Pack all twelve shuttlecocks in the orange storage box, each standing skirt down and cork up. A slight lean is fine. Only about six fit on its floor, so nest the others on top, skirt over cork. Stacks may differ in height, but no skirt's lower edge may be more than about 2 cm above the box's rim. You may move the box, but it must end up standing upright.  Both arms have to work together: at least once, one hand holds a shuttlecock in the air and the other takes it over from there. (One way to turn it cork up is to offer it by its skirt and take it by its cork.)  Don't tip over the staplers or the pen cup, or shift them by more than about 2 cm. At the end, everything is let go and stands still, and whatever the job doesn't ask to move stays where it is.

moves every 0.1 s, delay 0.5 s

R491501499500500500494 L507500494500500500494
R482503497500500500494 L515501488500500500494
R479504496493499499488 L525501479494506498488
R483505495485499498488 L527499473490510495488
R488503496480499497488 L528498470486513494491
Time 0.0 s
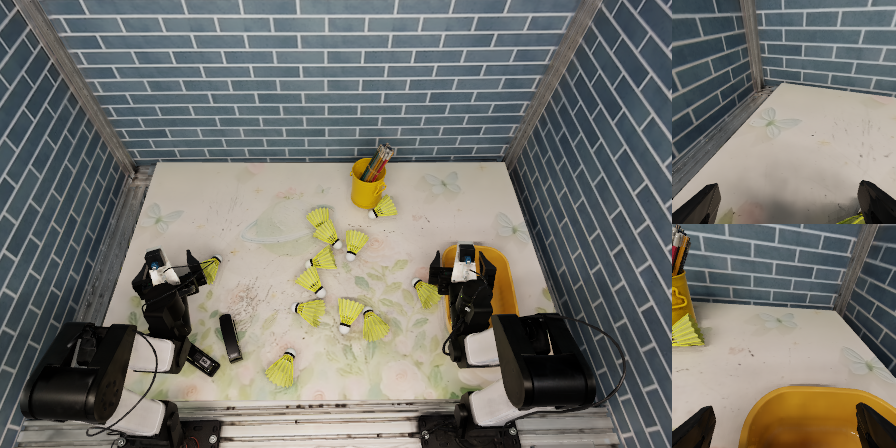C555 R575704375514517597598485488092 L404702369465515592593501536092

R487504498477498496488 L532513468479515494500
R486517495471498495488 L536530467470518496500
R487527491467497494488 L536533467468518496500
R488525489467497494488 L536526467469517496500
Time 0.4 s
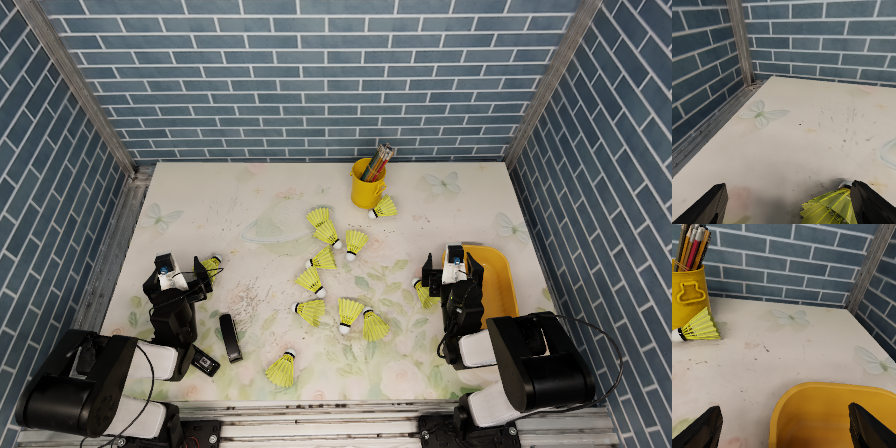C555 R569705374511521597598483493080 L411702366470518594595501530080

R489519488469497494488 L536523466470517496500
R489514488470497494488 L535520464470516497500
R489513487470496494488 L532517463471515497500
R490515487470496494491 L532512463472514497500
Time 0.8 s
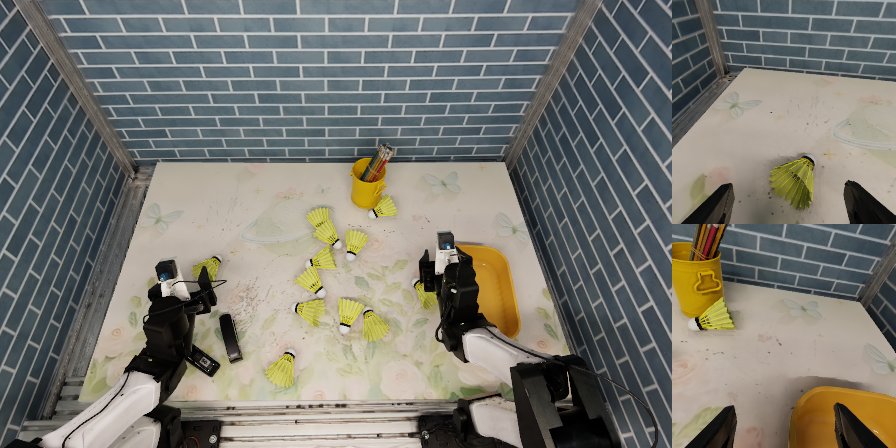C555 R563702375508536593598479500062 L421698357486529595599497515074

R490516485469496495495 L531509464473513497500
R489515485470495495500 L531508464473512498500
R489513485470495496500 L530506464473511498500
R490512485471494496500 L529506464472510500500
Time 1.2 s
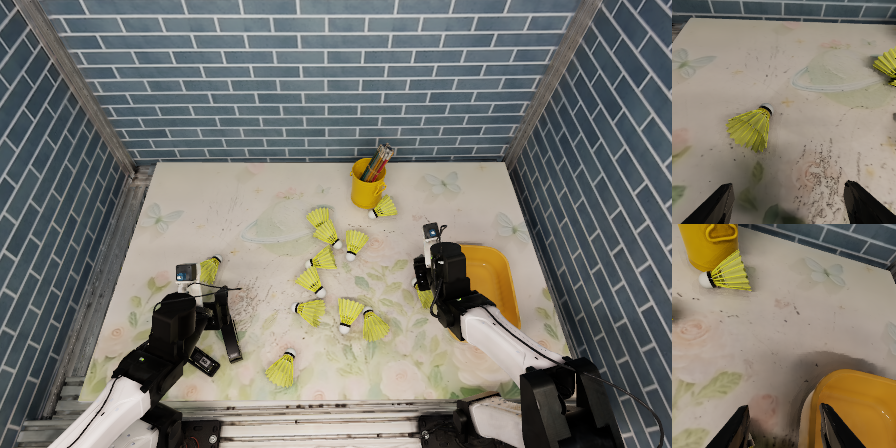C555 R559704374507560580596475511044 L433702349505553585600494497074

R491510484471494496500 L528504464473509500500
R492510483470493495500 L528501465473508501500
R492509483470493495500 L527501465473508502500
R493509482470493495500 L527501465473507504500
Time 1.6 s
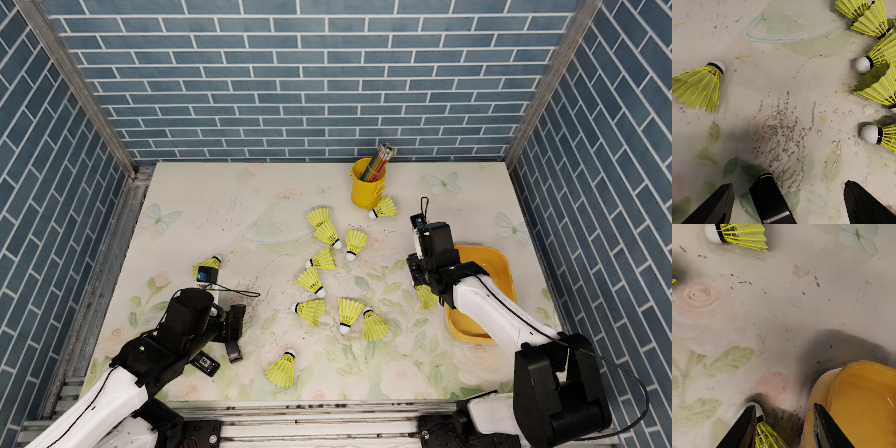C555 R555707373508578562594473522038 L444704339519572567598489484074

R495509481471493495500 L525501466475506504500
R498506481477494496500 L516499473481504504500
R499505481479494497500 L511499477483502504500
R500503483481495497500 L509499480485501504500
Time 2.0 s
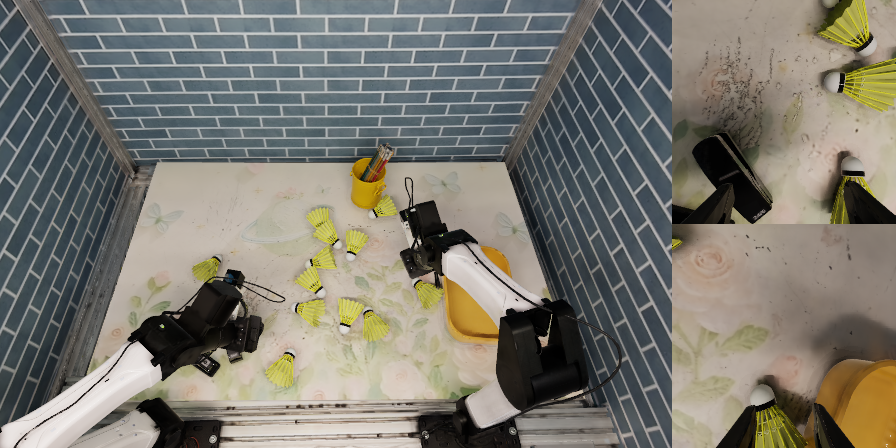C555 R553709373509591540592477532038 L455706330524588542596485476074

R499502487483495498500 L511499481486502504500
R500502488485496498500 L509498483488502504500
R501501487487497498500 L506497486491501503500
R501500488488497499500 L504498489492501503500
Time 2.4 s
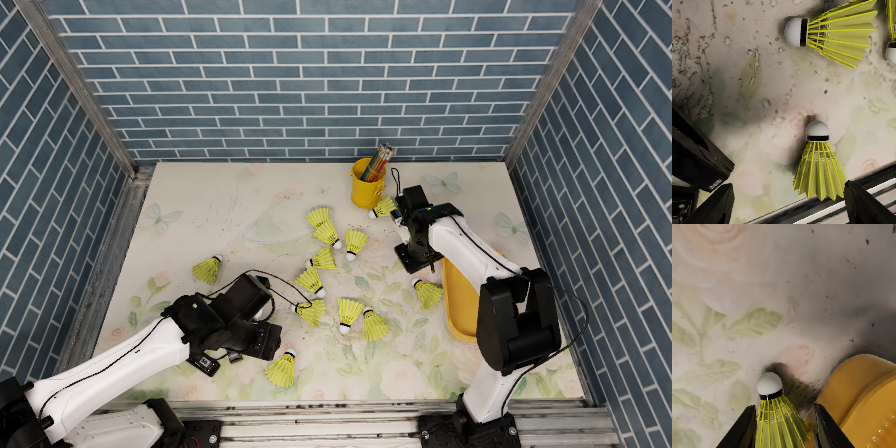C555 R552712372512597519589480541037 L463707322523596519594483472074

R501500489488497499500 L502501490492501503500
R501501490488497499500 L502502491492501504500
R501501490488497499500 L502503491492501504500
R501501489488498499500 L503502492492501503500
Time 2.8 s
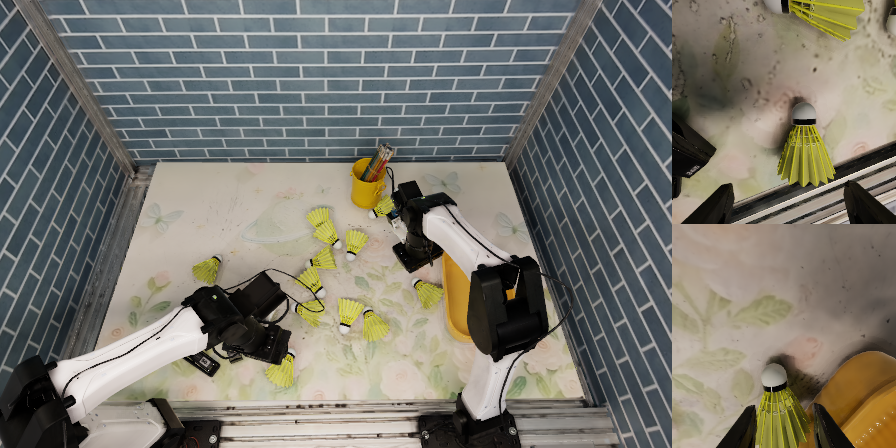C555 R551712371514599508587484546037 L467708318519598506594483472074

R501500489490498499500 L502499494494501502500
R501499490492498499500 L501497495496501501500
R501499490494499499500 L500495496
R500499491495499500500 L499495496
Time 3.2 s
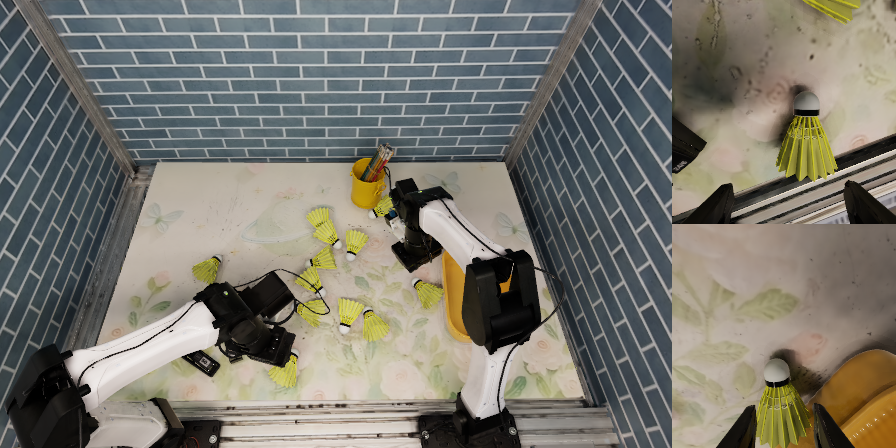C555 R551713371515599502586486549037 L468710316516599499595484472074

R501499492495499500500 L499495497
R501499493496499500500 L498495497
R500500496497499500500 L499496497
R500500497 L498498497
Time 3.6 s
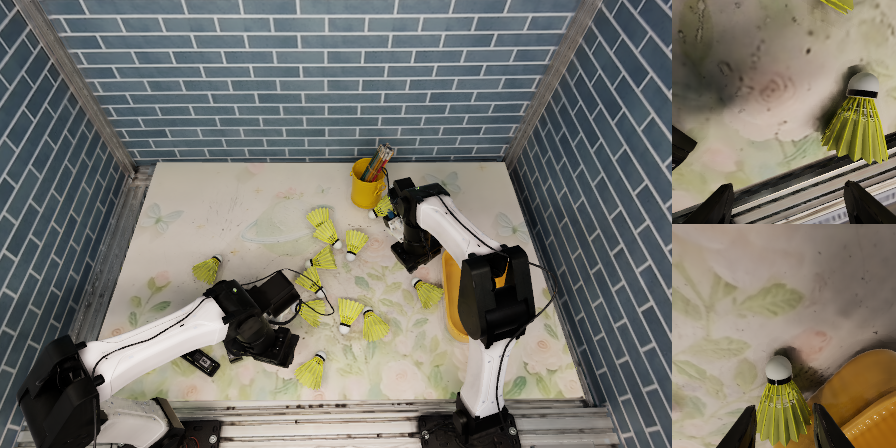C555 R551713370516599497585488551037 L469711316516599495595484472074

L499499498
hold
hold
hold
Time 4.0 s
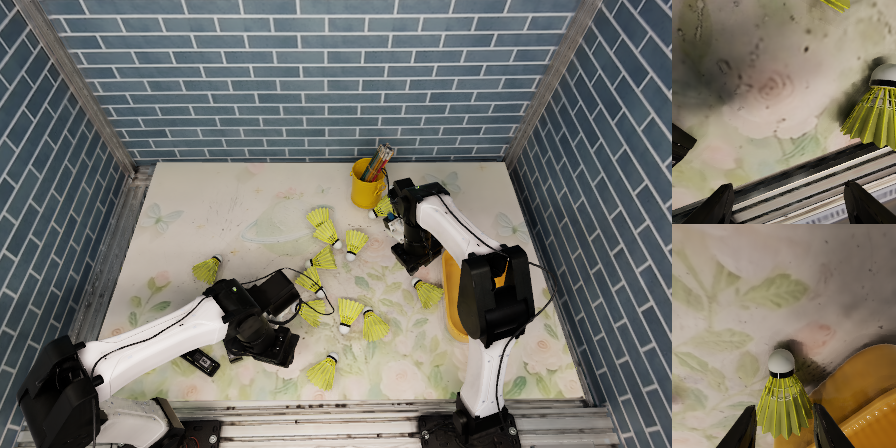C555 R551713368516599494585489552037 L470710315516599494595484472074

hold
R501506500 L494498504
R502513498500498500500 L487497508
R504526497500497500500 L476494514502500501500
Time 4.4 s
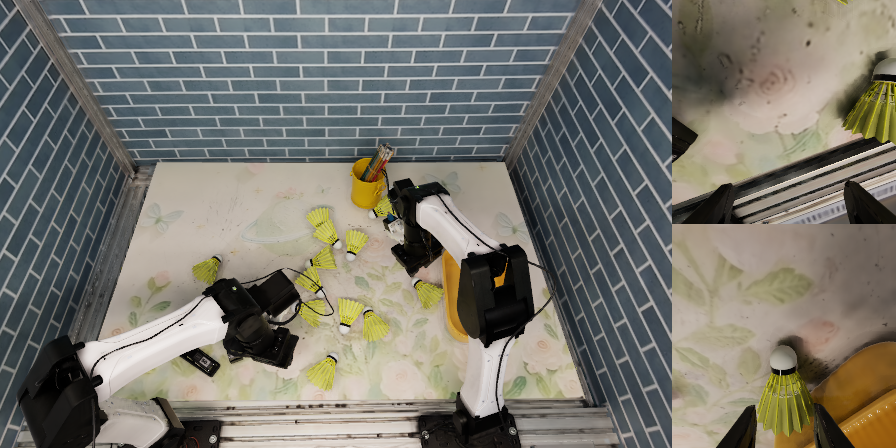C555 R551713368516598493584490553037 L469710315515599493595484472074

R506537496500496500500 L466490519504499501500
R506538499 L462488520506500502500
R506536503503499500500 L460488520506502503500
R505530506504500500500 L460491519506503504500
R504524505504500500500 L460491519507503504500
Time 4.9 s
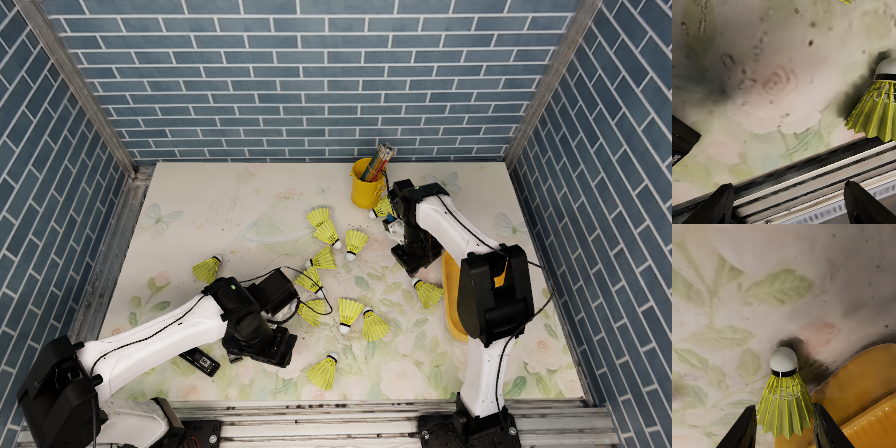C555 R551714367516598493584490554037 L467710316514599493595484472074

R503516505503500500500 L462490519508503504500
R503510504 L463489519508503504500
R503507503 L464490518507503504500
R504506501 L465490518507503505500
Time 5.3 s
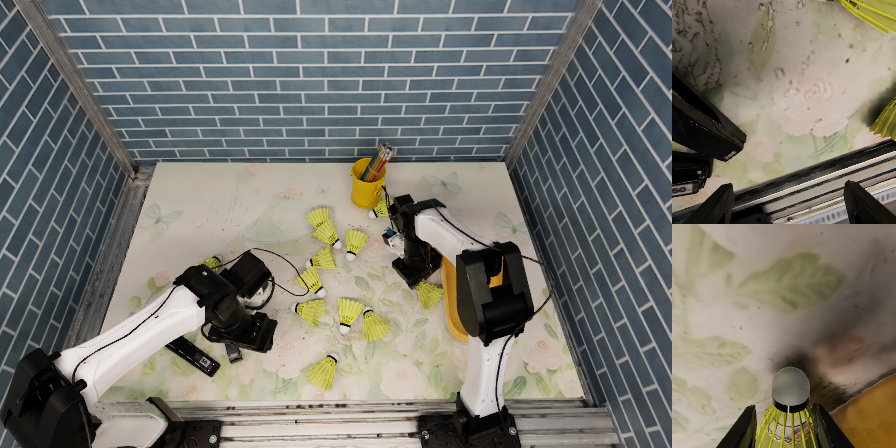C555 R553725365517598491582491556037 L457707322515599497596485474074

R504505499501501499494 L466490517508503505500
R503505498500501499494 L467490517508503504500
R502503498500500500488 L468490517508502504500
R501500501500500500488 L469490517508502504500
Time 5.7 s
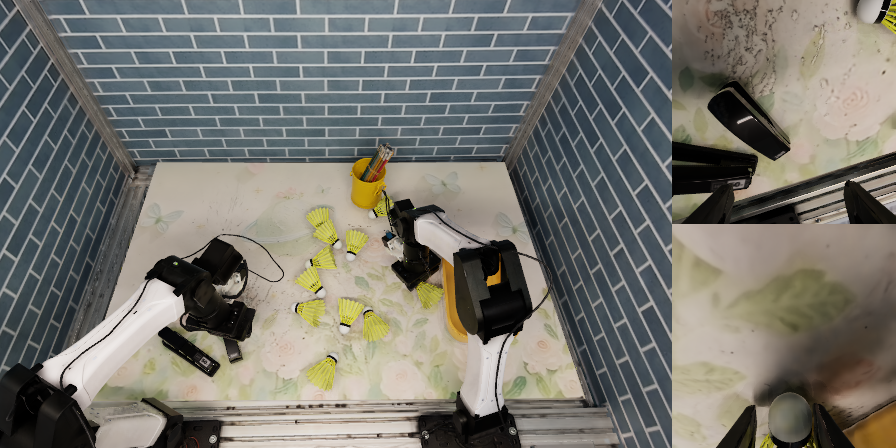C555 R553728366516599493582491556037 L446704328512599502596489474074

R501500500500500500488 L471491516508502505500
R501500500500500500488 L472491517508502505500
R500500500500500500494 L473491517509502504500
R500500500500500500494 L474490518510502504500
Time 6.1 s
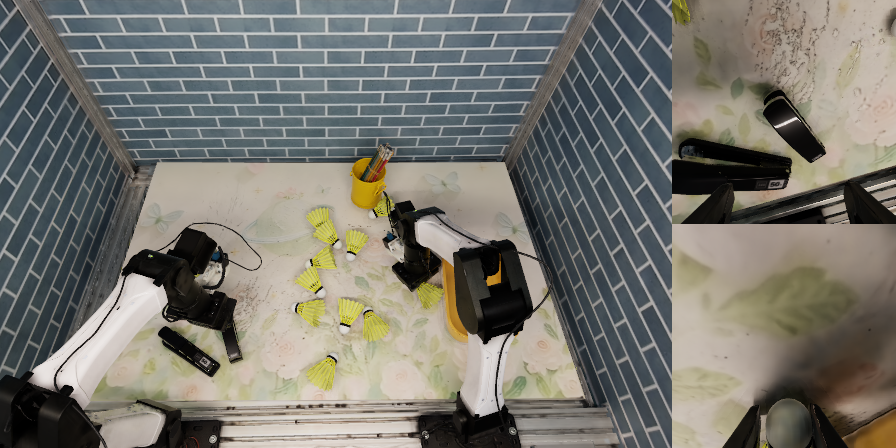C555 R553730366516599493582491556030 L436702333509599507596493474074

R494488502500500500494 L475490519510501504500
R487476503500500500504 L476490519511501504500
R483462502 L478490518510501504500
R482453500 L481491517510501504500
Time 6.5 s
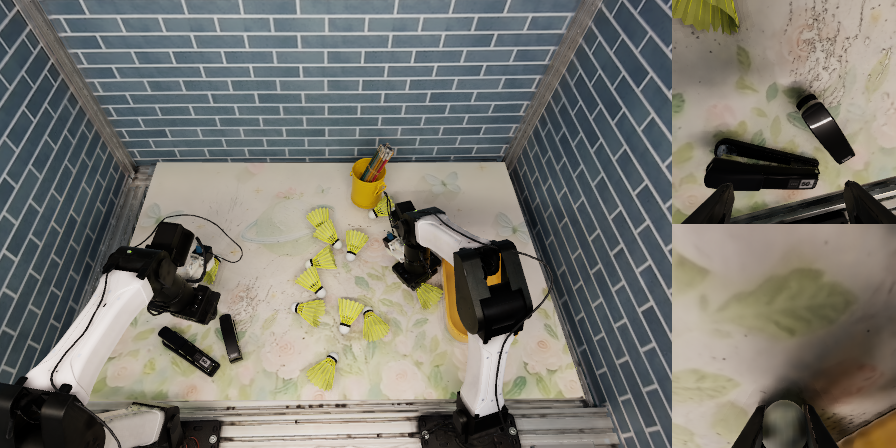C555 R553730366516599494582491556025 L428700336506599511596497474074

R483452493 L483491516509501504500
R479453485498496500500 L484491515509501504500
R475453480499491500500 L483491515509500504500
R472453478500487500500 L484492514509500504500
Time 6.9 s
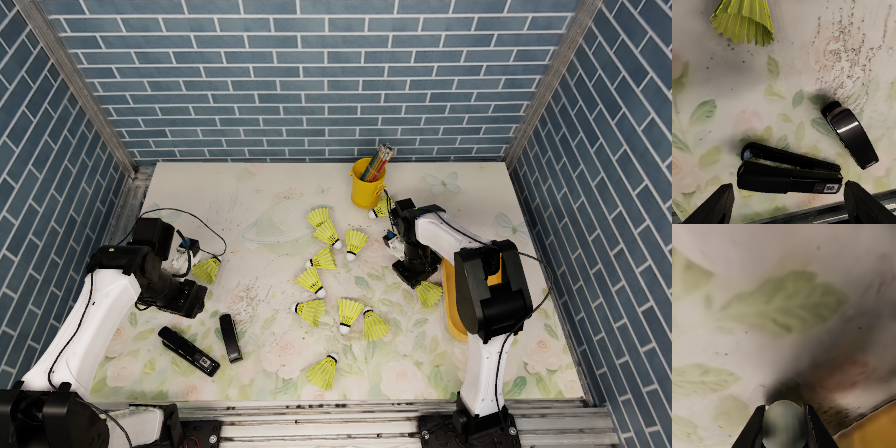C555 R552727367516599494583490556025 L421699340504599516596500474074

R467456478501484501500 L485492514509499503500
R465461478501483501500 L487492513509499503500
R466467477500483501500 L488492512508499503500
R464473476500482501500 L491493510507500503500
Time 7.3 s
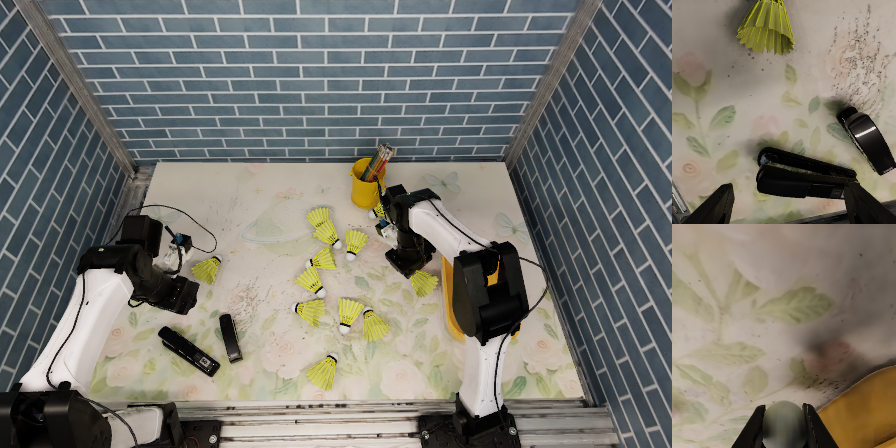C555 R547717368516598494581490558025 L417698342502598520596503473074

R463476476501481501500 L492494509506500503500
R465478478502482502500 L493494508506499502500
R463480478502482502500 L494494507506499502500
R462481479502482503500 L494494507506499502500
